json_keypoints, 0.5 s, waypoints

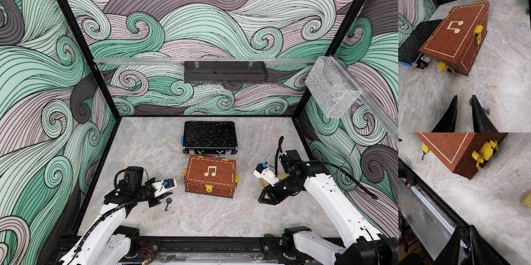R 146 -200 142, -2 50 -87, 51 -74 -44, 19. L 198 172 108, 39 -66 -64, -92 -29 -26, 25. Camera -139 40 871, 65 1 -76, 0 -100 0
{"right": {"points": [149.1, -260.0, 246.2, 136.6, -185.9, 150.6, 156.2, -214.6, 133.6]}, "left": {"points": [150.4, 250.9, 185.1, 176.8, 165.0, 102.5, 218.3, 178.1, 114.3]}}

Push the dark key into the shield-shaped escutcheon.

{"right": {"points": [148.8, -259.8, 246.2, 135.7, -185.4, 150.9, 155.7, -214.5, 133.5]}, "left": {"points": [143.4, 229.9, 187.2, 162.7, 165.9, 85.1, 194.1, 196.8, 81.3]}}
